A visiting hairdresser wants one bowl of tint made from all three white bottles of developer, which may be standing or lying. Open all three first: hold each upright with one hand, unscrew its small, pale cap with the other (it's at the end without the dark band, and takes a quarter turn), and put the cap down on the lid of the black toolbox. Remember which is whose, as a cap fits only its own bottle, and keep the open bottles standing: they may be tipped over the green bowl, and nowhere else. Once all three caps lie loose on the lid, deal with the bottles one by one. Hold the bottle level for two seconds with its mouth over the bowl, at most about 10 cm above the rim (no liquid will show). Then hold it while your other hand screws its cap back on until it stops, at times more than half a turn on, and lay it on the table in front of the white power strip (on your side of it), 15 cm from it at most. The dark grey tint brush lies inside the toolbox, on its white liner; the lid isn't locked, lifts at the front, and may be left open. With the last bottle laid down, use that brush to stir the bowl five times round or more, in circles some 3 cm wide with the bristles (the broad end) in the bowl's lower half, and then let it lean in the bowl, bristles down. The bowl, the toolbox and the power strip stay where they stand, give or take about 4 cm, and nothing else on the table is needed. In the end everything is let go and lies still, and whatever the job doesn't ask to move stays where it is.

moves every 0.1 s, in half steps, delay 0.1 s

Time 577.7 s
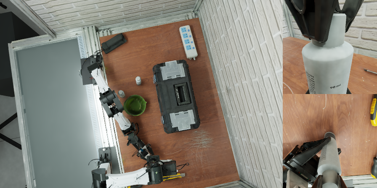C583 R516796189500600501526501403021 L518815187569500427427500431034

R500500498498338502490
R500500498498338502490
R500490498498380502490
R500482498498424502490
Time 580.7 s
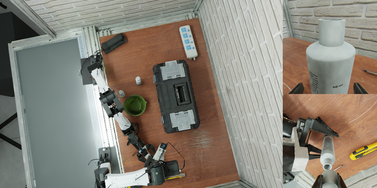C583 R518784194502600502591498459021 L518815187569499427427500431070

R523484595520518494490 L490490510
R522486588520518494490 L487484516
R526484589520518492490 L483464521
R528484592520518492490 L481434525493498494500
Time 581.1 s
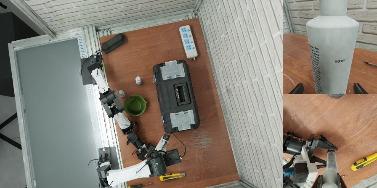C583 R521782207506600508589498455021 L516821190569505428427501431070

R531482596520518490490 L478410526488498491500
R530480600520516490490 L474402525486496491500
R530480600520516490490 L468410526488494491500
R530478600522516490490 L464424525489494494500
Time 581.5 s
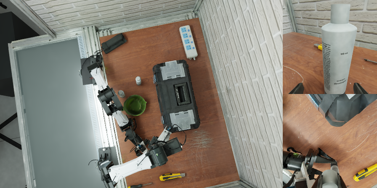C583 R525779221511599514587497451021 L513815195570504429429501430070

R526478599523516488490 L459438528491490494500
R526478601523516488490 L457448532491486494500
R523478603523516488490 L456452536491482494500
R525478605525516489490 L453454539491480496500
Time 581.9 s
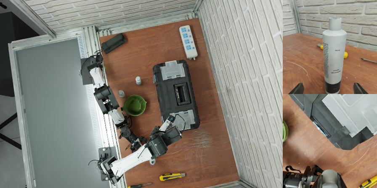C583 R528776235516597520585497448021 L506814200574503432432501426070

R523482603525516489490 L452454543491478496500
R523482603525516489490 L451454547489476496500
R525484605525516489490 L449456547489474496500
R526486608523516486490 L449460549491474496500
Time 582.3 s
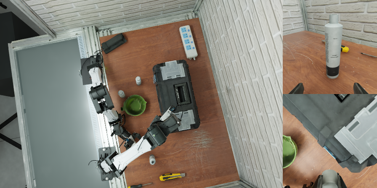C583 R530774250521594528583498444021 L497814206580503440440502420070

R527490606523516486490 L449464549491474496500
R529494604523516486490 L448464552491474496500
R531494605523516486490 L448466554491474496500
R532492601523516486490 L448468554493474496500
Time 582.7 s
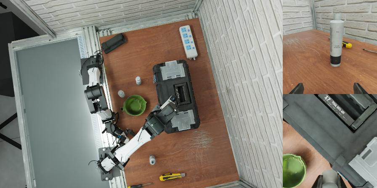C583 R531774264526590534580499441021 L488815213585503448448502415070

R530498598523516486490 L443468556493472496500
R526500589521514488490 L445470556492472498500
R524500572519512488490 L455472550492476498500
R524504560517510489490 L462474545494478499500
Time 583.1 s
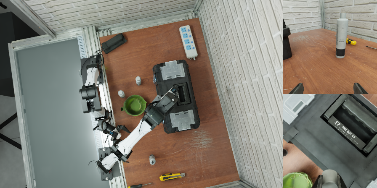C583 R533777277530587538578500437021 L478815219590502457457502410070

R523510546514510491490 L471474541494480499500
R524520542511508494490 L472476535496482499500
R519522535509506496490 L478476526496488499500
R516520532507504495490 L484478519496490497500
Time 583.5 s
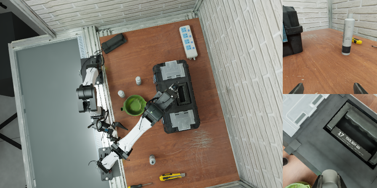C583 R535779280533586540577501436021 L473815224593501464464501407070

R513520527507504495490 L487478516498492498500
R513520525507504495490 L485480513
R512520523507504495490 L483486511
R512508523509504494490 L483486511
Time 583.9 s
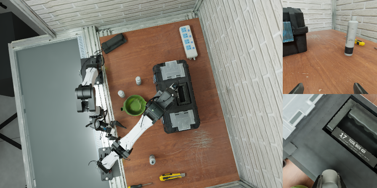C583 R536784281532587538576501435021 L472814226594500467467500406070

R512502523509502494490 L484486509502496500500
R512496523509502494490 L486486507
R508496520509502494490 L489484504
R508498518507502495490 L493484503
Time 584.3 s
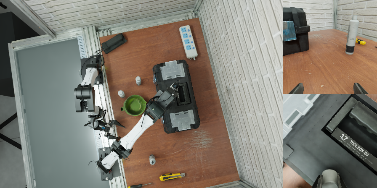C583 R536785282533586539576501435021 L470814227595500469469500405070

R507498518507502495490 L496484501
R507496518507502495490 L496486501
R507496518507502495490 L494486501
R507496518507502495490 L496488499
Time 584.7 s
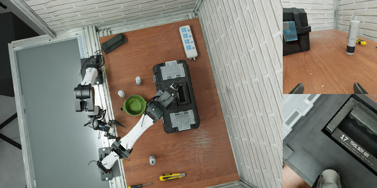C583 R536785282533586539576501435021 L470813228595500469469499405070

R505498515507502495490 L496494499
R504498509505502497490
R503498505 L500504500
hold
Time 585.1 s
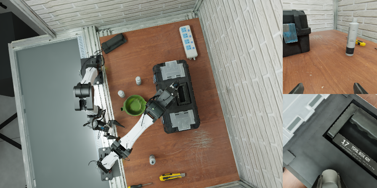C583 R537785284535584541576501435021 L469812228595500469469500405070

hold
hold
hold
R496498497
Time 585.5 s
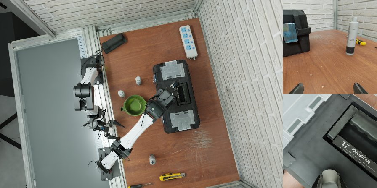C583 R538785285535584542576501435021 L469812228595500469469501405070

R498498498
hold
R498498498
hold
R498498498
R498498498
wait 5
R498492498500500500523
R498486498500500500523
R498486500500500500519
R501482504
R505490507
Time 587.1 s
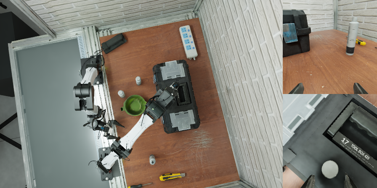C583 R537783284534585541576501435042 L469812228595500469469501405070

R505498507
R498486498500500500500
R492476490
R483466484
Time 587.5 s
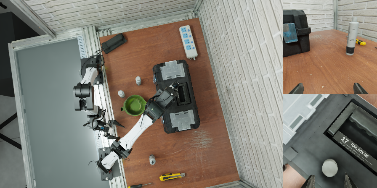C583 R536782283534585541576501435042 L469812228595500469469501405070

R475462481
R461456490500496498500
R453452502503492496500
R437462519502488498500
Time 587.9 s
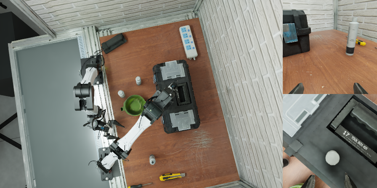C583 R531779282532586540577501436042 L469812228595500469469500405070

R426478530500484500500
R437490526498486500500
R437496526498486500500
R437498528498486500500
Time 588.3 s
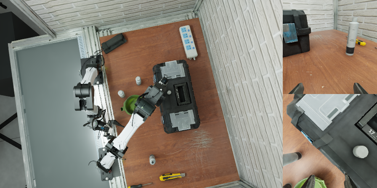C583 R520778288528587542583501444042 L469812228595500469469500405070

R432496531500484500500
R425496537500482500500
R425500537500482500500
R427502536500482500500
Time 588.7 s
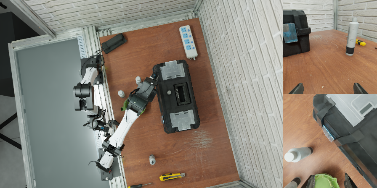C583 R507779294522588543588501453042 L469812227595500469469500405070

R432508533500484500500
R442508531500486500500
R458504526502490500500
R472502527504492499500
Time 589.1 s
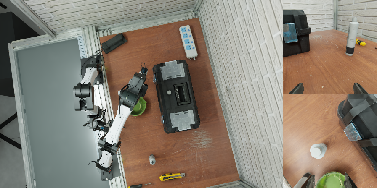C583 R496782299517589543592501461042 L469812227595500469469500405070

R481508525504494499500
R484512525504496499500
R493520525
R499522522
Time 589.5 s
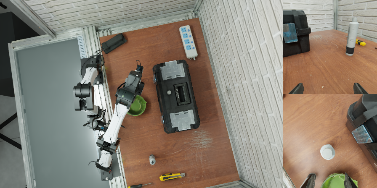C583 R492782301516588544593501464042 L469812227595500469469500405070

R506524520
R508528518
R507530518500500500500
R506530520
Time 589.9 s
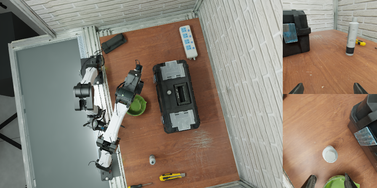C583 R492784302516588544593501464042 L469812227595500469469500405070

R507526518
R507526516
R505526513
R503526513
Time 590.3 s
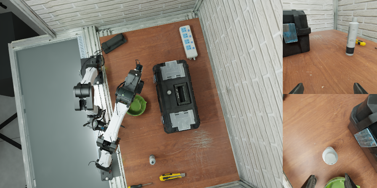C583 R492784303516588545593501464042 L469812227595500469469500405070

R503526513
R504524509
R503516507
R502504502
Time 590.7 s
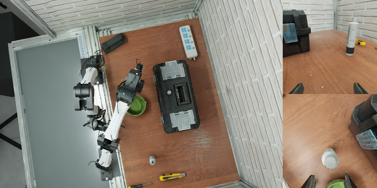C583 R493788304516588544593501464042 L469812227595500469469500405070

R500496502
R500494500
R500494500
R500496500
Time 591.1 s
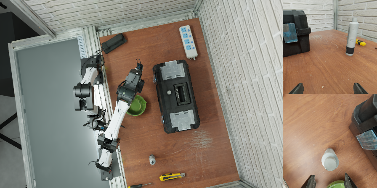C583 R493788304516588544593501464042 L469812227595500469469500405070

R500496500
R500496498
R500496498
R500496498
R500496500
R500496500
R500496500
R500496498
R500496500
R500496500
R500496500
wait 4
R503512505
R504522511
R505530513
R507536516
R505544513
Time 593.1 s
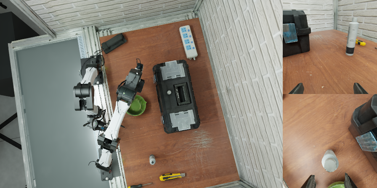C583 R493787305517587546593501464042 L469812227595500469469500405070

R506548511
R506548509
R506544511
R506542511
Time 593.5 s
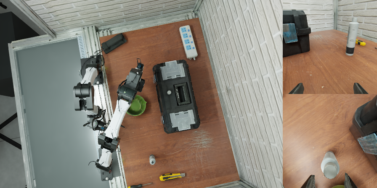C583 R494791306517588545593501464042 L469812227595500469469500405070

R504538509
R505532505
R504528503
R504526503
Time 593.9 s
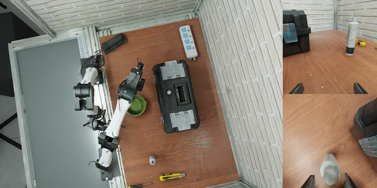C583 R494792307517587546593501464042 L469812227595500469469500405070

R504526503
R502528502
R502526500
R502518498
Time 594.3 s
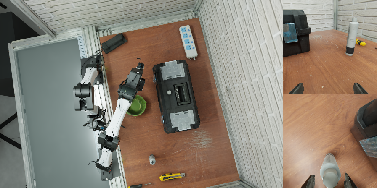C583 R494795307516588545593501464042 L469812227595500469469500405070

R502504500
R502496500
R502496500
R502496498
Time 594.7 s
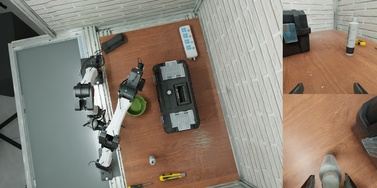C583 R494796308516588544593501464042 L469812227595500469469500405070

R502496498
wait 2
R500498500500500500460 L500500500500500500491
R500496500500500500460 L500500500500500500491
R500496500500500500480 L500500500500500500494
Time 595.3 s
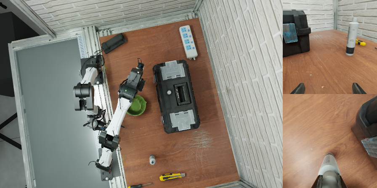C583 R494796308516588544593501464021 L469812227595500469469500405062

R500496500500500500481
R500496500500500500481
R500496500500500500481
hold
hold
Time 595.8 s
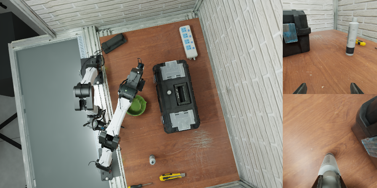C583 R494796307516588544593501464021 L469812227595500469469500405061

hold
hold
R499488496498500502490
R496478491493500503490
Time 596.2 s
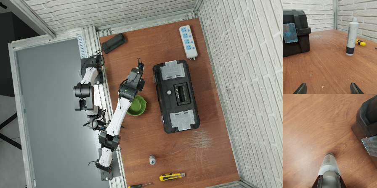C583 R494796307516589543593501464021 L469812227595500469469500405061

R499450494498502502490
R503426495504504499490
R504440493
R512440484509512496490
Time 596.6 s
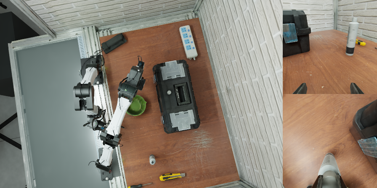C583 R494786308517588545593501464021 L469812227595500469469500405061

R523442478509520496490
R527442477511522494490
R536420463516530493490
R543410450518538492490
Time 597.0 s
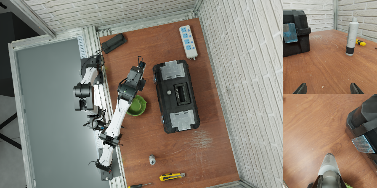C583 R497784306520588544590501457021 L469812227595500469469500405061

R541404443519538490490
R541400431520540490490
R540406425520544492490
R534422436518538492490
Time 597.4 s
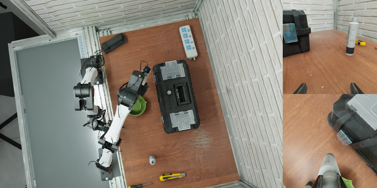C583 R502775297529586542582501442021 L469812227595500469469500405061

R536430434516542493490
R536440426515546495490
R528450434513540495490
R527454422511542496490
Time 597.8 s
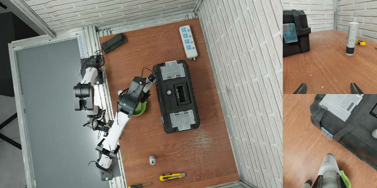C583 R506771287537585538569502428021 L469812227595500469469500405061

R524454415511544496490
R520460424511538498490
R518466414508542500490
R515472409508546500490
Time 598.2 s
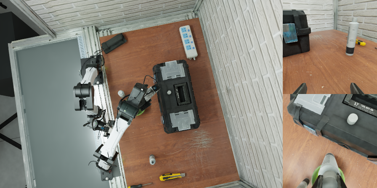C583 R509768278542585532556504417021 L469812227595500469469500405061

R509478420506540499490
R506480413504542499490
R507482407504546499490
R507486420504540499490
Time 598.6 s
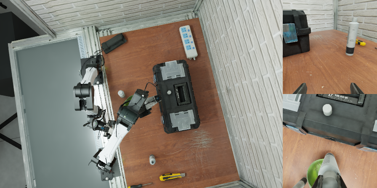C583 R510769267544587524539506408020 L469812227595500469469500405061

R506488411502542498490 L505500497
R503492407503546496490 L511500494500502498500
R501494418501538496490 L511500494
R498496410501542496490 L520500490
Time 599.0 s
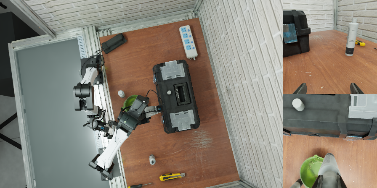C583 R510771255544589514521505402020 L469811227595500469469499405061

R499498406501544494490 L531502488
R500498412499540494490 L533504489
R499500408499542494490 L543506489506502499500
R497502405499544494490 L546508483508504500500
